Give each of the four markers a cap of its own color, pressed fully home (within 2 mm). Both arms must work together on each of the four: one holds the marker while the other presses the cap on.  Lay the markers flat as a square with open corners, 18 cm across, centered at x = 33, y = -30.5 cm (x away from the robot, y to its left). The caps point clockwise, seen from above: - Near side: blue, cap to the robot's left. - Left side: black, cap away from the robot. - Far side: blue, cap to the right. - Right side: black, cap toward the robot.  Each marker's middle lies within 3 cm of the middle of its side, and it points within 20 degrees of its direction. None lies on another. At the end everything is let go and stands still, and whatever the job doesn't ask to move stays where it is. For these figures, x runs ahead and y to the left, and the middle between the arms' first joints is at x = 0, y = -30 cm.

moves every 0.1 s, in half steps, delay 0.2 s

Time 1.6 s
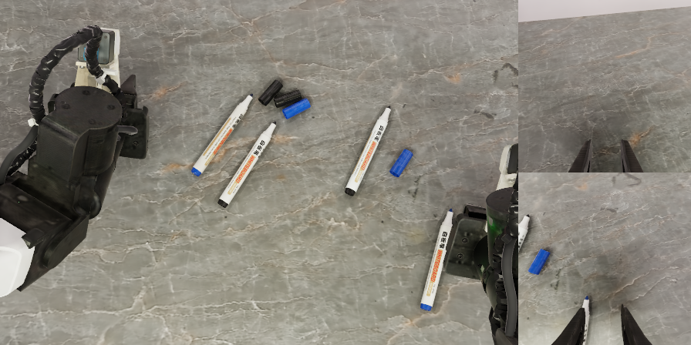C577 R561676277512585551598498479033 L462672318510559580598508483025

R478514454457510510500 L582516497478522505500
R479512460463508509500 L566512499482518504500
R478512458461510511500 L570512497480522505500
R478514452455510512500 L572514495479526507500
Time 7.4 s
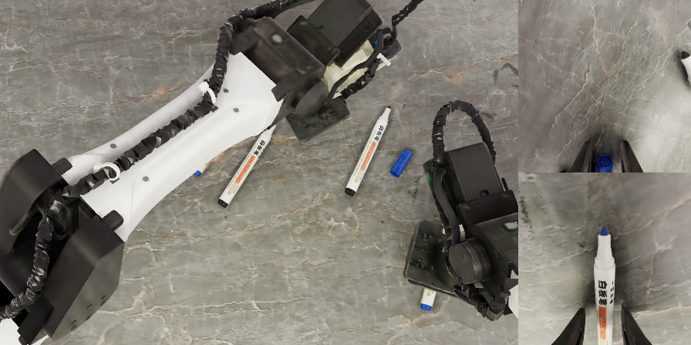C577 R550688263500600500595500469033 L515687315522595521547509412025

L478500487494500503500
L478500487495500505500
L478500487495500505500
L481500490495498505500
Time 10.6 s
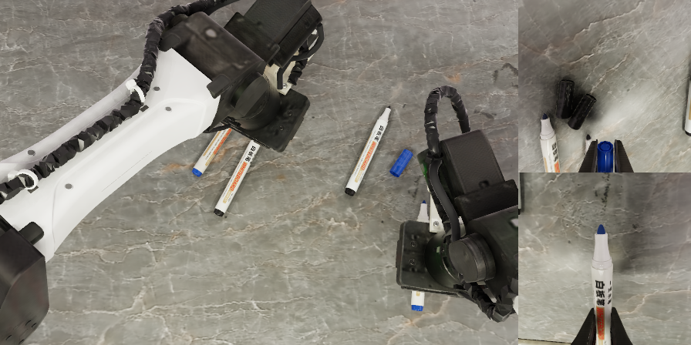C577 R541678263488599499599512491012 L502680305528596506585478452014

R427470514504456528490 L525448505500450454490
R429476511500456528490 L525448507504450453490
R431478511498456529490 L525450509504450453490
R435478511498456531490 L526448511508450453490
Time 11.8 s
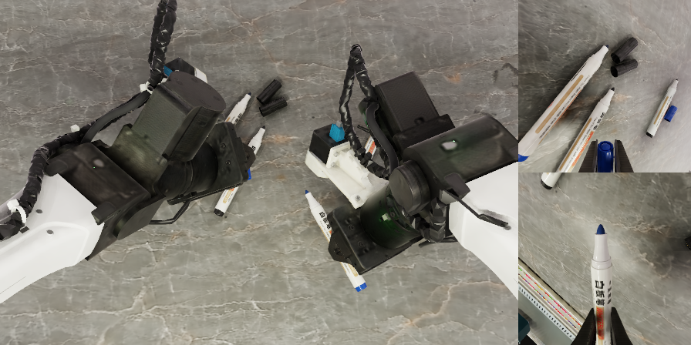C577 R518673267461589475576546546012 L493678294550579535578441521014

R462474491494482515490 L522434515526450454490
R471476492495488511490 L527434523525462460490
R479480493495492509490 L527432523525466462490
R485482494497496508490 L525434521525468462490
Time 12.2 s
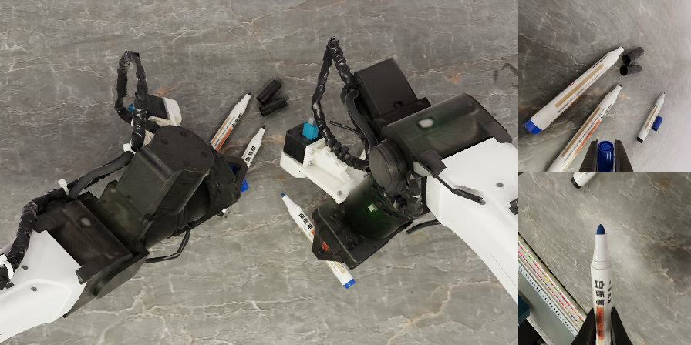C577 R514672267460587471570550552012 L491677292549573548567433532014

R487484496497498506490 L522440511524468465490
R488484498497500506490 L519440510526466464490
R488486498497500506490 L520436512526464464490
R488488500499500506490 L518436514526466464490
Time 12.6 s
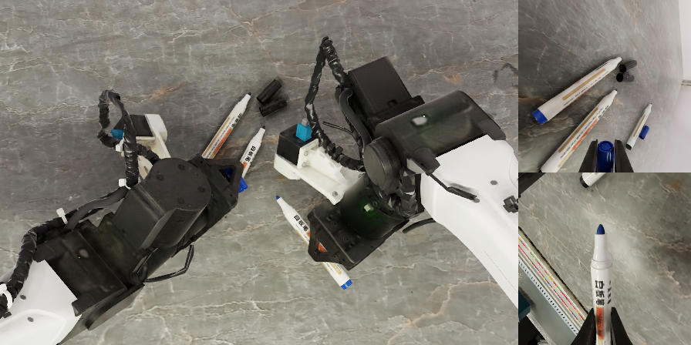C577 R514671267460586469569551552012 L490676291546566560557427537014

R492492497 L520438517522474469490
R496496499 L523442519519484473490
L524446517517490476490
L526452513514496480490
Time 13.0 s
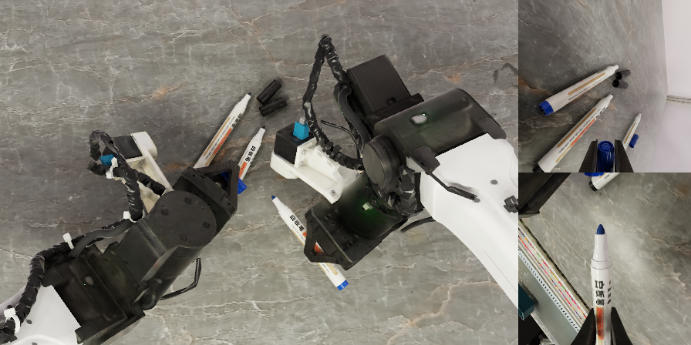C577 R513670266458585469568553552012 L489674291541559569547421539014

L527454509512498480490
L529456508512500482490
L527458509512500484490
L521466509508500487490
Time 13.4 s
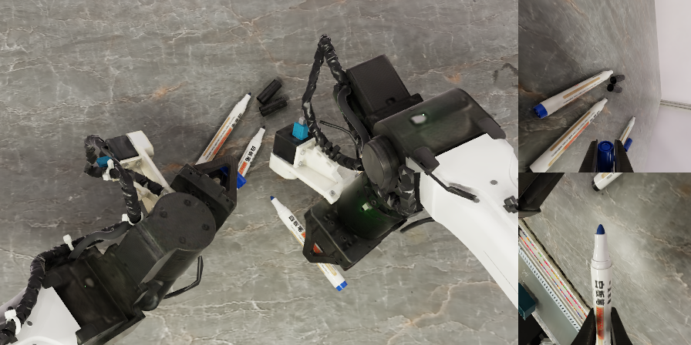C577 R512670266457585469567553552012 L490672292542556572543418538014

L515474508507500491490
L511482507503500494490
L507488505
L504494501
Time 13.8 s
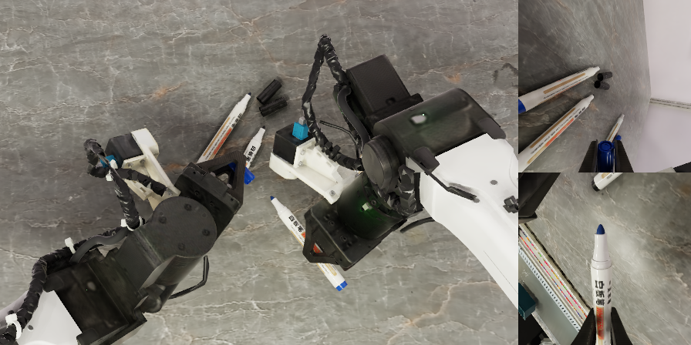C577 R512670266457585469567553552012 L492669293544552573539415536014

hold
hold
hold
L505502495500502502490
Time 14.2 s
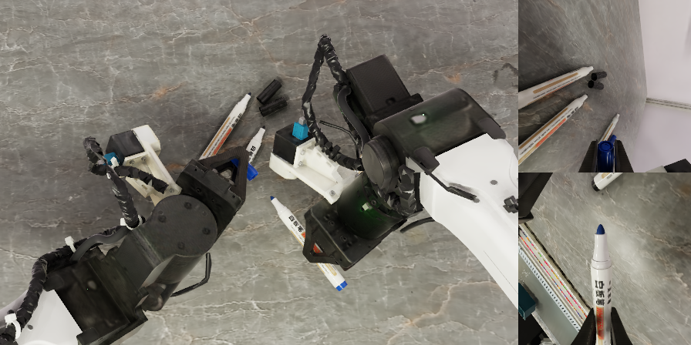C577 R512670266457585469567553552012 L493668293545550574538415535014

L509504491
L509504493
L507506493502502502490
L507506493
L507508493
L503510494
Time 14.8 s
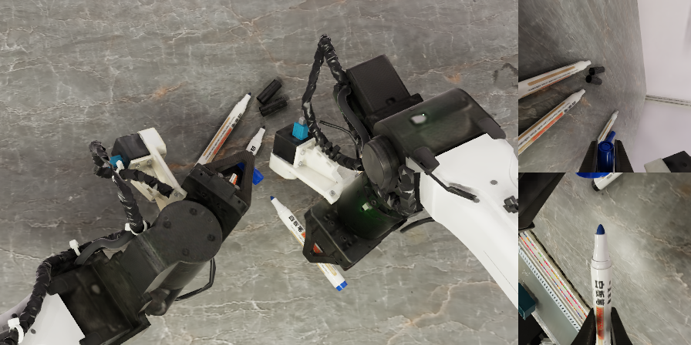C577 R512670266457585469567553552012 L495667292546549573538414534014

L500512498
L498512500
L498514500
L498514500
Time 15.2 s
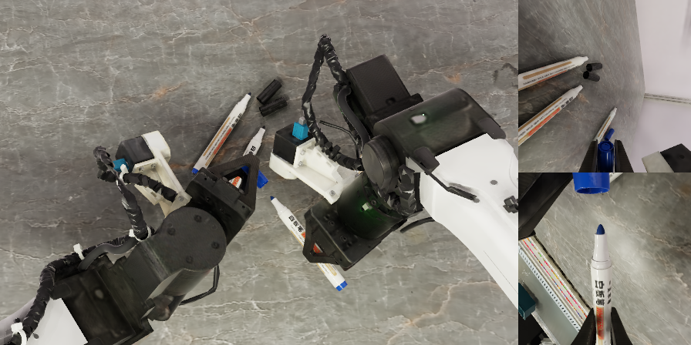C577 R512670266457585469567553552012 L495667291547549574539414533014

L498514500
L498514500
L498514498
L498510498
L498506498
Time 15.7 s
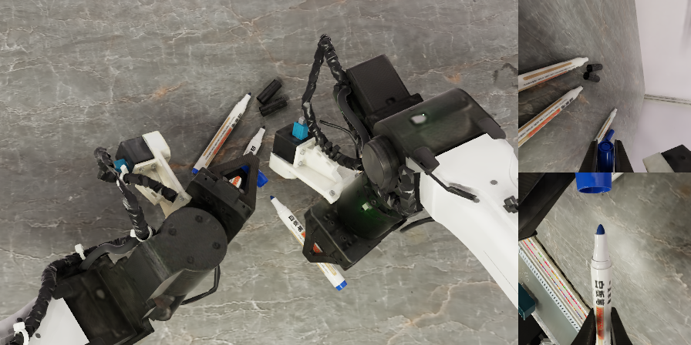C577 R512670266457585469567553552012 L495668291546549574539414533014

L498504500
L498504498
L498504498
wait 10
L503502494500504502490
L509502489
L514500486500506500490
L516500484500508500490
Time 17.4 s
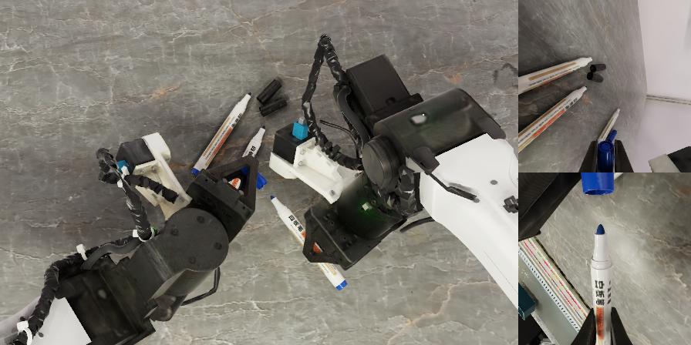C577 R512670266457585469567553552012 L495668290546550573540414533014

L514500484500506500490
L516500484500508500490
L519498479
L517500480502502500490
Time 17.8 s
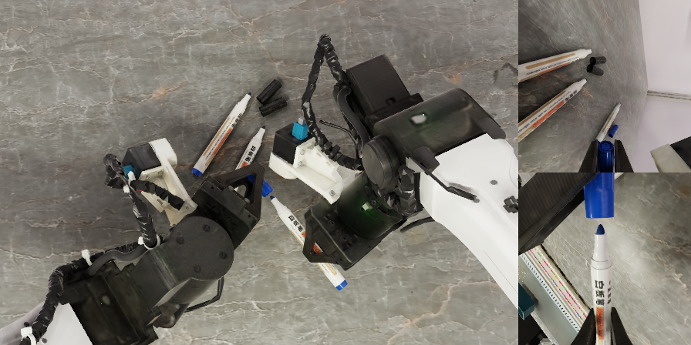C577 R512670266457585469567553552012 L498668288548550572541414532014

L519500479
L517500480
R488494518507500505490 L527500472496508497490
R478490533514502512490 L538500465493518495490
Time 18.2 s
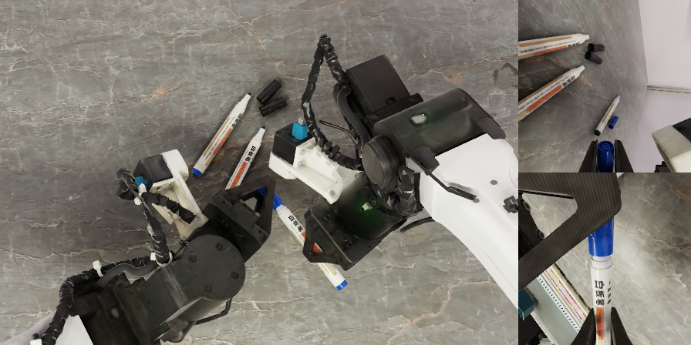C577 R513670266458585469567553552012 L501669284550549572541414531014

R476490535516502512490 L536500467494518497490
R470486546520502516490 L545498458491524495490
R463482555525502519490 L554498449489530493490
R460480564529502522490 L559498442489534491490
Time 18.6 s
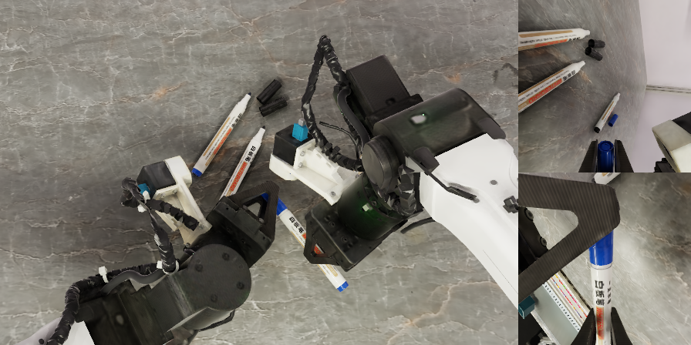C577 R513670266458585468567553552012 L501669283549549572540414531014

R456478568531502524490 L562498437487536492490
R453476573534502526490 L566498433487540490490
R452474577536502528490 L568498431487540490490
R448472581538502529490 L571496426485544490490
R445470586540502531490 L574496422484546488490
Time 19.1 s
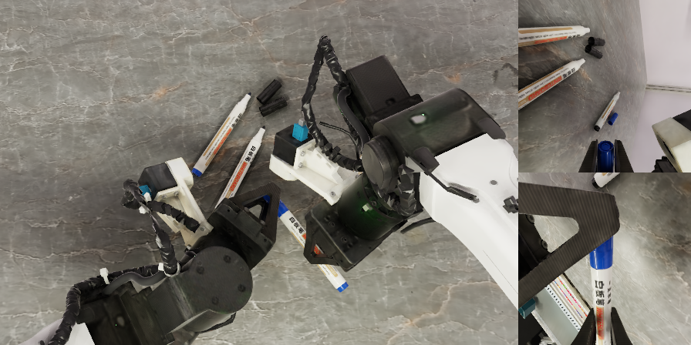C577 R513670266458585468567553552012 L501669283550549572540414531014

R443468590543502533490 L578496417482548488490
R441466592543502535490 L580496415482550488490
R441466592543500533490 L580496415482550488490
R440466593543500533490 L580496415482550488490
R440466593543500533490 L580496415482550488490
R440466593543500533490 L580496415482550488490
R440466593543500535490 L580496415482550488490
R441466592543500535490 L580496415482550488490
R441466592543500535490 L580496415482550488490
R440466593543500533490 L580496415482550488490
R447472575536500528490 L566496431487540490490
R457478560529500522490 L554498447489532493490
R470486546522500517490 L539498463491524495490
R480492533514500512490 L527498478496514499490
R491496511504500503490 L508498497498504502490
R505502489496500497490 L488498516503492506490
R505502491 L490498513503492504520
R503502496 L491498511503494504520
R503502496 L495498509503496504517
R503502494 L497500506
R503500496 L499500506
R503500496 L499500506
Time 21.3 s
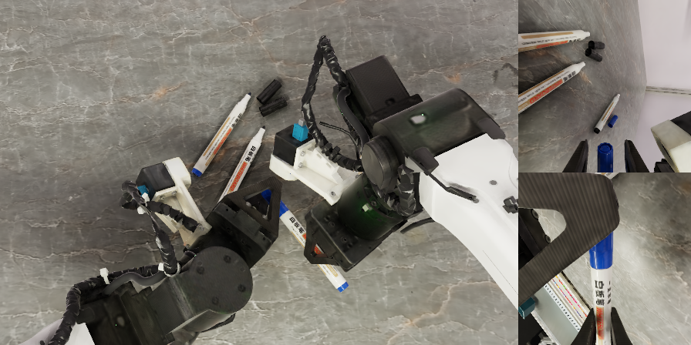C577 R513670266458585468568552552012 L500669284548549573540414531032

R500500498 L489486479498502502500
R496500503500500502490 L480470454
R497498504 L478464454498504500500
R497500504 L461472483496508501500
R497500504 L446496519493512509500
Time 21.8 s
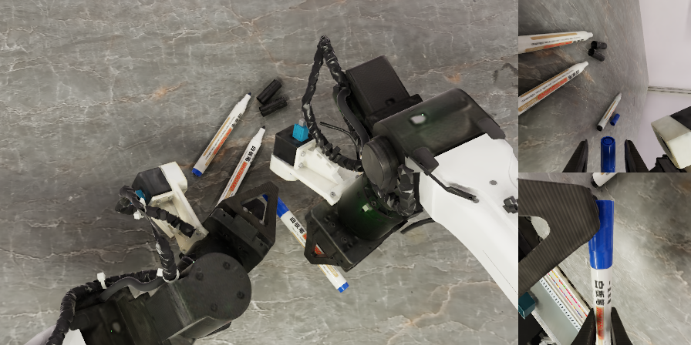C577 R513670266458585468568552552012 L499665279549549572541414530032

R497500504 L432514537486524520500
R496500503 L438512536483538526500
R491506505507486495490 L451506525482552529500
R485514506513474488490 L464502517480560529500
